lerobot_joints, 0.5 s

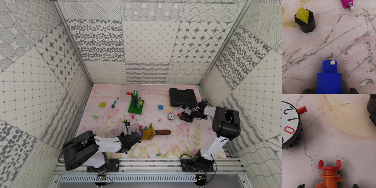R joints -16 108 57 -28 -42 -71, 359 -290 22, 32 61 -73, 86 -50 -5, 48. L joints -59 78 19 -4 -39 -50, 211 155 20, 71 1 -70, 2 -100 0, 46. Camera -116 76 888, 64 -1 -77, 0 -100 2
{"right_j1.pos": -15.7, "right_j2.pos": 108.5, "right_j3.pos": 56.9, "right_j4.pos": -27.5, "right_j5.pos": -42.3, "right_j6.pos": -70.8, "right_grip.pos": 53, "left_j1.pos": -59.2, "left_j2.pos": 78.3, "left_j3.pos": 19.5, "left_j4.pos": -3.8, "left_j5.pos": -39.1, "left_j6.pos": -50.0, "left_grip.pos": 51}

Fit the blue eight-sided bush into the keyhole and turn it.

{"right_j1.pos": -15.6, "right_j2.pos": 108.6, "right_j3.pos": 57.0, "right_j4.pos": -27.3, "right_j5.pos": -41.7, "right_j6.pos": -70.7, "right_grip.pos": 6, "left_j1.pos": -59.2, "left_j2.pos": 78.3, "left_j3.pos": 19.4, "left_j4.pos": -3.4, "left_j5.pos": -38.7, "left_j6.pos": -49.8, "left_grip.pos": 1}
